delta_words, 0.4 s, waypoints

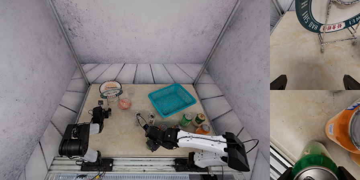R 109 799 249, -25 93 26, 75 1 67, 66. L -270 816 510, -9 48 87, 100 6 7, 88. Camera 898, 0 75 66, 100 1 0

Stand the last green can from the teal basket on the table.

R up 1 away 1 tipaway 0 open 17 L tipaway 0
